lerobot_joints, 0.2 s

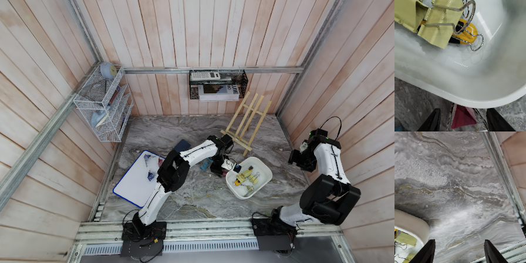R joints -30 85 71 -67 0 0, 248 -450 139, 13 -8 -99, -50 -86 0, 60. L joints -49 132 112 -64 20 71, 267 -88 46, -19 -29 -94, -86 52 2, 51. Camera -121 65 884, 63 -2 -78, -3 -100 0
{"right_j1.pos": -30.1, "right_j2.pos": 84.6, "right_j3.pos": 71.4, "right_j4.pos": -67.3, "right_j5.pos": 0.1, "right_j6.pos": -0.3, "right_grip.pos": 63, "left_j1.pos": -49.3, "left_j2.pos": 132.4, "left_j3.pos": 112.2, "left_j4.pos": -64.3, "left_j5.pos": 20.0, "left_j6.pos": 70.9, "left_grip.pos": 54}

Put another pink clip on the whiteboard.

{"right_j1.pos": -30.1, "right_j2.pos": 84.6, "right_j3.pos": 71.4, "right_j4.pos": -67.3, "right_j5.pos": 0.1, "right_j6.pos": -0.3, "right_grip.pos": 64, "left_j1.pos": -49.3, "left_j2.pos": 132.4, "left_j3.pos": 112.2, "left_j4.pos": -64.3, "left_j5.pos": 20.0, "left_j6.pos": 70.9, "left_grip.pos": 12}
